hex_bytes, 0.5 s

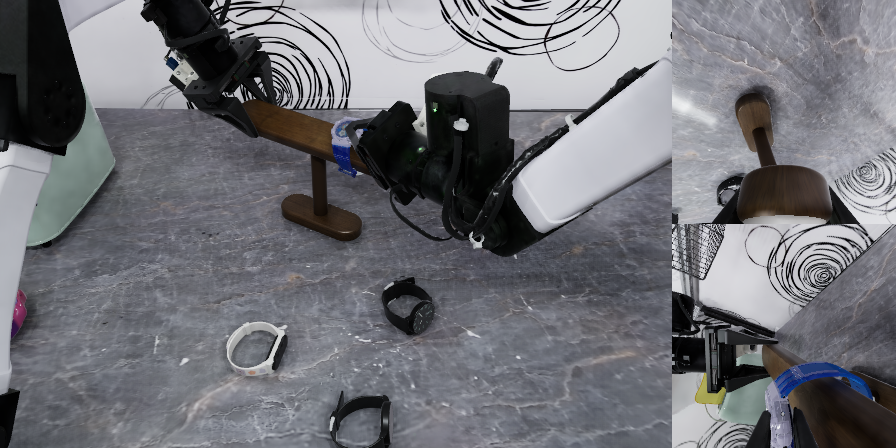R 19 361 583, -55 18 82, 46 88 12, 15. L -111 391 680, 46 88 9, 51 -35 79, 46. Camera 541, -1 65 76, 100 2 0

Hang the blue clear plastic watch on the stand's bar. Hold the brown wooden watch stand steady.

7E97DF8558027F9804E778008008008008008008EE
